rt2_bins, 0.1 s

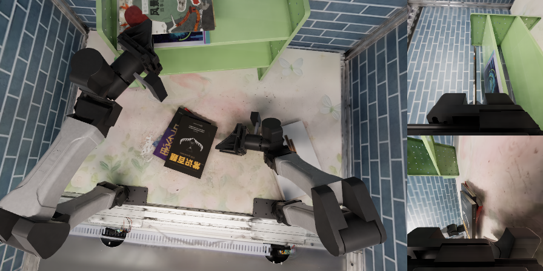R 205 -59 50, 11 91 -40, -9 -39 -92, 47. L 466 168 342, 83 -56 -4, -4 1 -100, 6. Camera 144 1 756, 15 1 -99, 9 -100 0

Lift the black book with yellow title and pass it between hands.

0 128 128 128 128 128 128 88 128 128 128 128 128 128 255
